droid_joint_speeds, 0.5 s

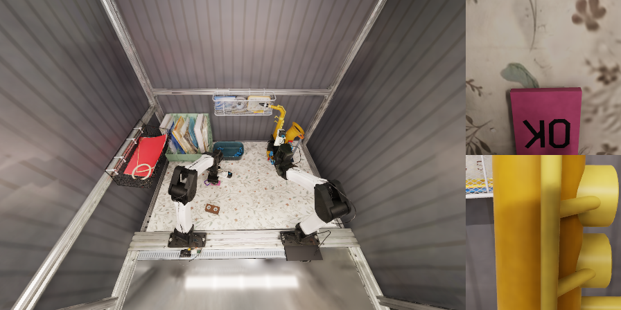R joints 17 93 57 40 20 0, 494 -207 310, 100 -4 5, -4 -100 -4, 32. L joints -20 114 84 -59 -1 77, 350 173 55, 1 0 -100, -99 11 -1, 59. Camera -125 54 897, 63 0 -77, -1 -100 -1

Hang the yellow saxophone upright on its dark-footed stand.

[-0.15, 0.28, 0.27, 0.02, -0.15, 0.04, 1.00, 0.00, 0.00, 0.00, 0.00, 0.00, 0.00, 0.32]
